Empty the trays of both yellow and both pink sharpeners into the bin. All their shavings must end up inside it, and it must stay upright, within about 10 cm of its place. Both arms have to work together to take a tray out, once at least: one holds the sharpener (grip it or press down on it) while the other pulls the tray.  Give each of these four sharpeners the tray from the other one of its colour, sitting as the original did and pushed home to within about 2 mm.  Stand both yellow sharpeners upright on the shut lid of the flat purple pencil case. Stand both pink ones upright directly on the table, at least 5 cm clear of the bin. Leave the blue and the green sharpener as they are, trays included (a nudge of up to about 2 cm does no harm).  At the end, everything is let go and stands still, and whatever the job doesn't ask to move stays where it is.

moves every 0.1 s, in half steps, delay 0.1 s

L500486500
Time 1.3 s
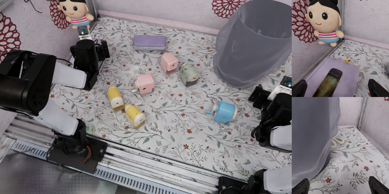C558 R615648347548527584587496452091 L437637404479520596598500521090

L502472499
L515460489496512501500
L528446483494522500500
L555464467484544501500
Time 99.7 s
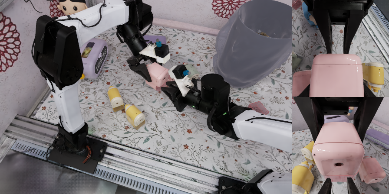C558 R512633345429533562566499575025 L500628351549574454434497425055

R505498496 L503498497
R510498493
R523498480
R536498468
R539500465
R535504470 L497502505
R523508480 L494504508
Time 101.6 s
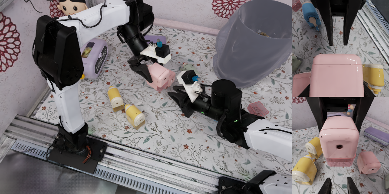C558 R518632340429533562565499576025 L501628350549574454433498426055

hold
R506492494 L492506509500496500490
R515484487 L484510517500492500490
R539470471500502500500 L462522541499478498490
R559462459498504501500 L442534557499468498490
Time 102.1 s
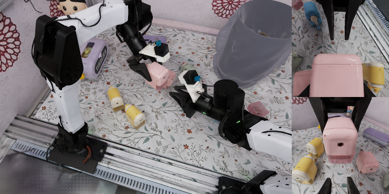C558 R519630338429532563566499575025 L499628352550574455435498424055

R590482458496510499507 L418550582497454497490
R610508462493514498507 L407556600498444494490
R627544470486518496511 L409560605498442492490
R629558471484520495508 L415558604500444492490
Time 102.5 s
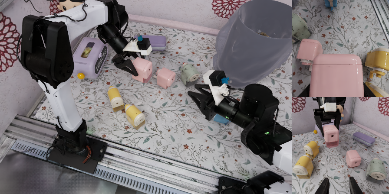C558 R536623333435527571573497568033 L484635365560574469458496410055

R627556471487518498511 L443558580501458491490
R622550469489514499507 L464568559500468492490
R620548467490512501511 L489578533497482490490
R613544465492508502508 L505586515495492491490
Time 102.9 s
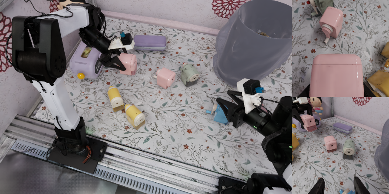C558 R562629331451530582585497552047 L472643377566574486480499402055

R608542465493506504511 L513578509495498491490
R605542466495504504507 L512564507496498493490
R604538470497504505511 L512540505498498492490
R608522475502504501508 L511526501498498492490
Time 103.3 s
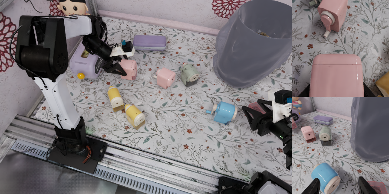C558 R586637326464534587593501537061 L472652378567573487482499402055

R607512482508504498511 L510520499496498493490
R607514486509506495507 L509518495494500494490
R574534494511502495506 L510518493491500492490
R548550500510498497500 L510516493491500492490
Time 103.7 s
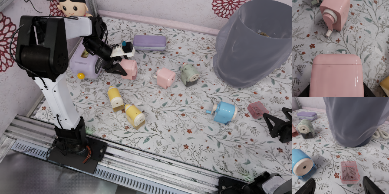C558 R607644322474536590596504527073 L472653379567573489482501402055

R520564511510494497500 L508516491492500494490
R504574513510494497500 L505512494494500495490
R498562513508496498500 L503504497
R500540515509496495500
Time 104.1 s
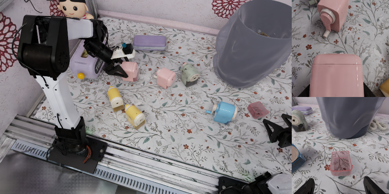C558 R611656322474535590596504527075 L473655378569571486482498402055

R505512515509496495500
R502502512506498498500
R495500506
R490502503500498508500
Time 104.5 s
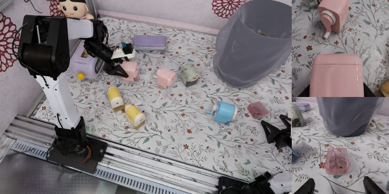C558 R612659323475533591596498527075 L473655378569571486482498402055

R490504503501498510500
R490504503499498511500
R490504501499498511500
R492502500500498508500
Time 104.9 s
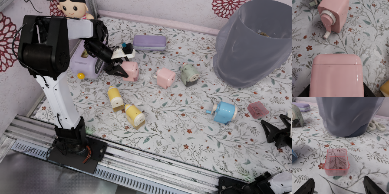C558 R612659324475533591596498527075 L473655378569571486482498402055

R494502500
R496502499
hold
hold
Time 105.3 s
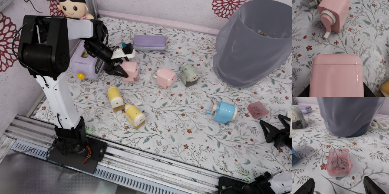C558 R611660324473532591596502528075 L473655378569571486482498402055

hold
R498508507 L500512500
R497518511 L500524500
R495536525499498498500 L500538500
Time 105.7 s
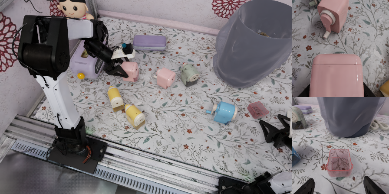C558 R610660324473532591596502528075 L473656378569571486482498402055

R500544534 L499542504
R505534538500502492500 L500538508
R514520538501506489500 L502530512
R521502535504508486500 L502518512506500500490
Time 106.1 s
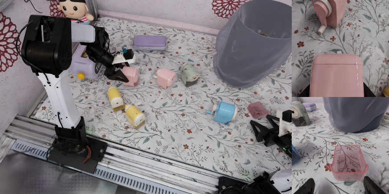C558 R606668328467532589594507533075 L473662377569570484482495402055

R522500531502508487500 L501514510
R521498521501510489500 L499514509
R521500513500510492500 L498514507
R519502507498508492500 L497514505
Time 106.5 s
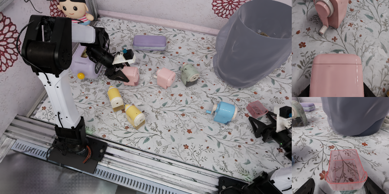C558 R606667332468531590594504533075 L474662377570570485482497402055

R516504504498508494500 L497514505
R514506504498506494500 L497514505503500503529
R514506504498506494500 L497514503501500504529
R511506503496506495500 L496512501502500506523
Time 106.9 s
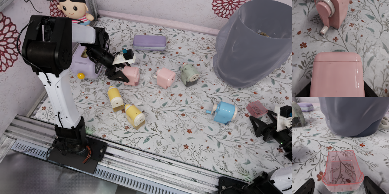C558 R607667332470531590595503531075 L474663378571569486482498402070

R509502501
R507500502 L498482501
R502498501 L500468500
R501496502 L500434500
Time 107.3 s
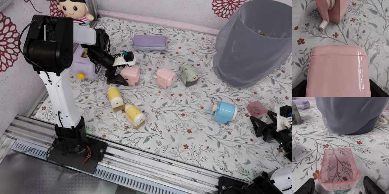C558 R609668332472533590596502529075 L473665378569571486482497402082

R501496502 L502400501
R500496500 L518366505504506499500
R500496500 L534350502504512499500
R500496500 L569362492498526501500
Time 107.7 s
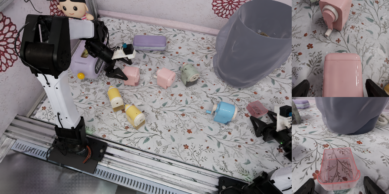C558 R609668332472533590596502529075 L474654380569571487482499402082

L592380480495536504500
L608428475492542507500
L609480473488544510500
L589526475486540510500
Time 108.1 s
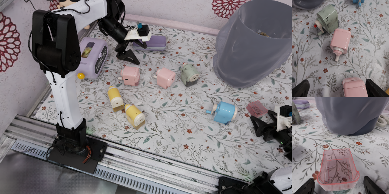C558 R609668332473533590596501529075 L491636383565572478464504407082

L576542481490536509500
L548532485495528506500
L531516493501520502500
L513498494502512499500
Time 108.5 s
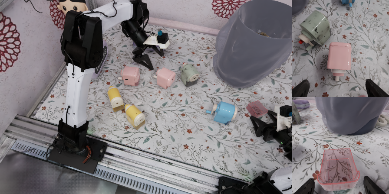C558 R609668332473533590596501529075 L504644381557574463448497415082

L505488496502508499500
L501488496
L499490496
L498492494
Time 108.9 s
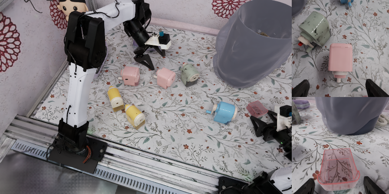C558 R609668332473533590596501529075 L504644381556574462446498416082

L500492494
L501494496
L501496498
hold
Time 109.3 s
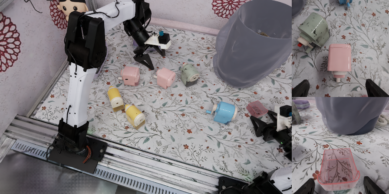C558 R609668332473533590596501529075 L504644381555574461445498417082

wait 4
R499498502
R497498505
R499498504
R499498504
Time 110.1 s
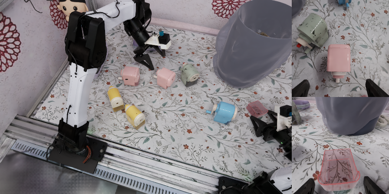C558 R608668332472533590596501529075 L504644380555574461444497417082

R501498504
hold
hold
hold
hold
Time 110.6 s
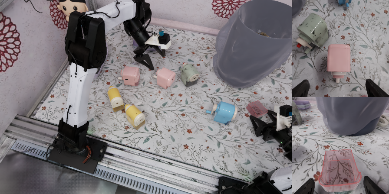C558 R608668333472533590596502529075 L504644380555574461444497417082

hold
hold
hold
R502500501502500499460 L508510493
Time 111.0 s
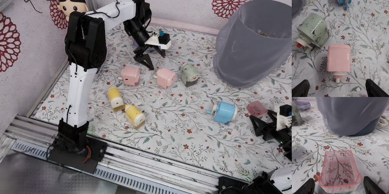C558 R608667333472532590596502529075 L504644380555574461444497417082

R502500501500500500460 L517520488
R502502499500500500477 L534550473500502500500
R500502500500500500480 L547572461498504501500
R499502498500500500480 L543580468
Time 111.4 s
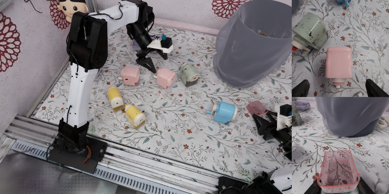C558 R608667333472532590596501529054 L507649378554574459443497418082

R499502498498500501480 L533576486
R499490498 L517564501503496497500
R499476498 L507554508501494498500
R500440500 L502536508501494498500
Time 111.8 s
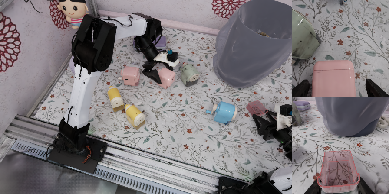C558 R608666333472532590596501529054 L513659373552574458440497420082

R500414500 L499522504
R497394497 L498512501498496501494
R492392494492500509490 L496508499498496501494
R478410488488498516490 L495508497496496501486
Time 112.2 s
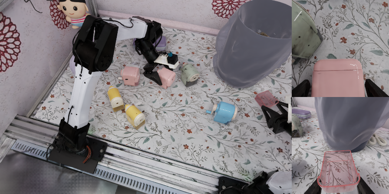C558 R610648334474529592595492529054 L513662374554574460441499419079

R464426486485498519490 L495508497496496501490
R428462484483492520490 L495506497496498501460
R399486485482486518490 L496504499496498501462
R376506484484482515490 L496502501498498501475
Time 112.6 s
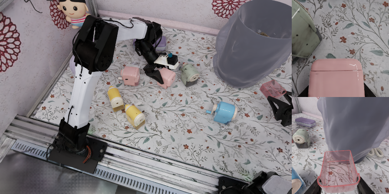C558 R604633334471529591594493533054 L513663374553574460441498419055

R364522481484484515490 L498502501498498501475
R363528481483486514490 L496490501498500501475
R368524486486488510490 L494478502
R378518491488490508490 L489450491
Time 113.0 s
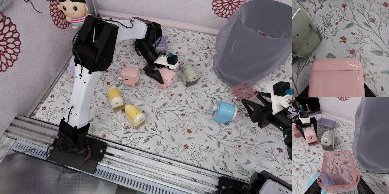C558 R579633332455531584588497548054 L513663374554574460442498419055

R383516494489494505490 L486420481500502500490
R389512499491496505490 L480388454503508497490
R390508504495498504490 L471358432506512494490
R394506509497500503490 L462340411508516493490
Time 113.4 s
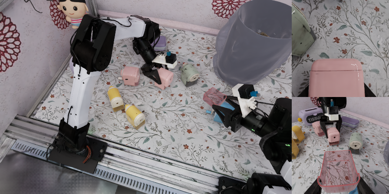C558 R554635329441534573579502562054 L510657371552574457442493419055

R393500512501500502490 L456348396506518494490
R403498517502502501490 L458376398503518497490
R408484522507504502490 L460398403499518498490
R432462538512508507490 L469426426500514500490
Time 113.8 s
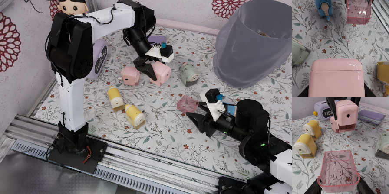C558 R533641326434542563571505570054 L504637359552574457438498421055

R444444551517510509490 L476442442500512500490
R465442555517512509490 L484460461501510498490
R472450551515512508490 L489470472501508498490
R481460535512508507490 L494474479503508497490
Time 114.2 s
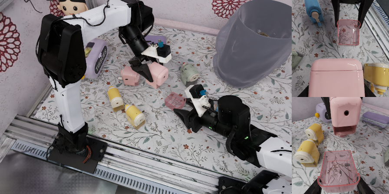C558 R524639330434541564571504570054 L501631353549574454436495423055

R491466526511508507490 L497474482505508496490
R498472520508506506490 L497476484505506494490
R498474515508506506490 L497476484505506494490
R496474516508504506490 L498476486505506494490
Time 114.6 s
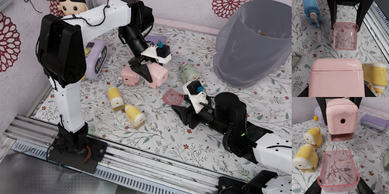C558 R523638332435539565572504569054 L501630352549574453435495424055

R498476513508504506490 L499482490503504497490
R495476512507502504490 L500490494
R499484509505502503490
R499492504 L503498503
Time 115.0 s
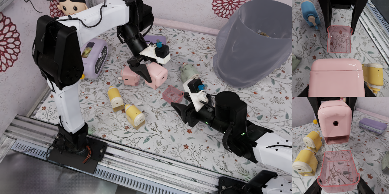C558 R523635333435536567573504568054 L500628350549574453433497425055

L503498503
R500504500 L503498503
R500506500 L503498503
R499504498 L503498503
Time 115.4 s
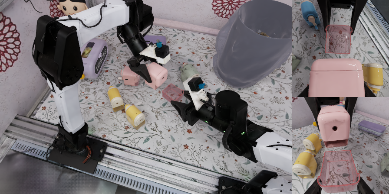C558 R522634334436535568573503568054 L500628350548574453433497426055

L503498503
L503498503
hold
hold
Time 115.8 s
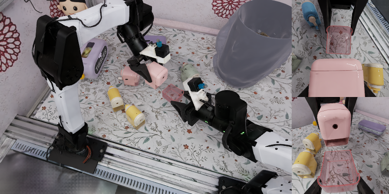C558 R522635334436536568573503568054 L500628351549574454433497425055

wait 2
R497496511499494498490
R490490522501486498490
R485488526501486498490
R482496518499488496490
R483498505499490496490
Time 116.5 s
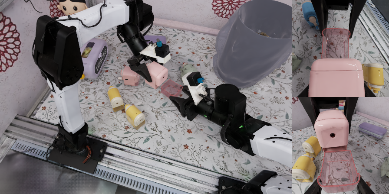C558 R521632338434535567572503570054 L500628351549574454433497425055

R487500504501492498490
R490498503501494498490
R490498503
R492490502502496499490
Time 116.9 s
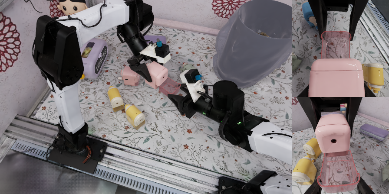C558 R520631339433534566571504570054 L500628351549574454433497425055

R492488502502496501490
R494492500
R494492500
R494492500504496501490
R494492500504496501490
R494492500504496501490
R494492500504496501490
R494492500
R494492500
R494492500
R496492501
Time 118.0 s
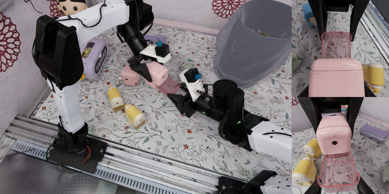C558 R519630339432534565570503571054 L500627351549574454433498425055

R496492501
R499492502
R499494502 L498504501
R499494502
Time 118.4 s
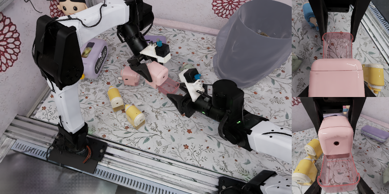C558 R519630339432534565570503572054 L501627351549574454433498425055

R499494502
R501494502
R501494502
R501494502
R501494502
R501494502
R501494502
R497492505
R494492508
R491494511503500503490
R489496512504500505490
R487502512507500508490 L498502499
R485506513507500508490 L498502499
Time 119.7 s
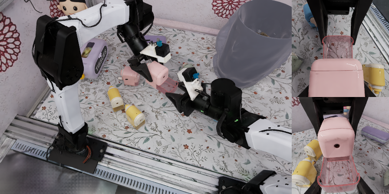C558 R518631340431533565569502572054 L501627351550574454434498425055

R481510514507500508490 L498502499
R481514512505500509490
R481514512502502508490
R481512514
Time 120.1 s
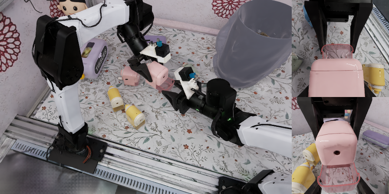C558 R514631343429528565568502573054 L501627351549574454434498425055

R480508517
R479506519
R481504519495504497490
R480504517495504497490
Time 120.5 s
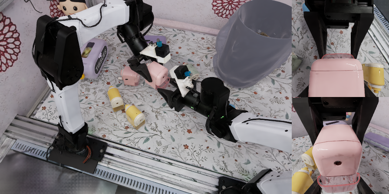C558 R511632346429526565568502573054 L500628351549574454433498425055

R486504515
R487504512
R495504506
R500504500 L503498497
